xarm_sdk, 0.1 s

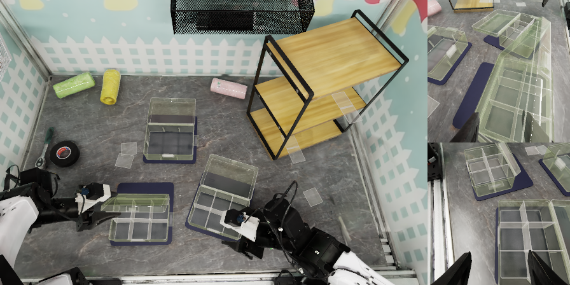R 141 -81 112, 23 74 -64, 95 -31 -1, 64. L 212 229 109, 25 -81 -53, -96 -29 -1, 49. Camera -5 -3 863, 47 -5 -88, -2 -100 4
right.set_servo_cartesian([141.4, -81.0, 111.8, -179.5, -50.4, 71.9])
right.set_gripper_position(584)
left.set_servo_cartesian([211.6, 228.9, 109.2, -179.0, -57.9, -74.2])
left.set_gripper_position(450)

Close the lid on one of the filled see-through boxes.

right.set_servo_cartesian([141.6, -80.9, 111.8, -179.5, -50.4, 71.9])
right.set_gripper_position(590)
left.set_servo_cartesian([207.2, 243.1, 99.7, -159.6, -49.9, -83.6])
left.set_gripper_position(455)
